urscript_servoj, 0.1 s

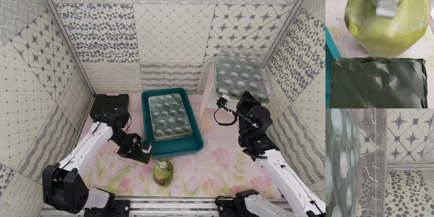R joints 13 59 51 13 29 -92, 367 -305 392, 96 -28 6, -6 1 100, 4. L joints -16 80 70 -81 32 95, 189 160 186, -17 -53 -83, -94 33 -2, 51. Camera -119 55 884, 64 0 -77, 0 -100 0
servoj([0.2346, 1.0324, 0.8971, 0.2197, 0.4993, -1.6087]) # right
rq_move(245) # right
servoj([-0.2741, 1.3945, 1.2157, -1.4072, 0.5601, 1.6497]) # left
rq_move(116) # left

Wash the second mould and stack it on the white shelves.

servoj([0.2338, 1.0122, 0.8781, 0.1453, 0.4993, -1.5893]) # right
rq_move(255) # right
servoj([-0.2718, 1.3990, 1.2141, -1.4329, 0.5774, 1.6521]) # left
rq_move(128) # left
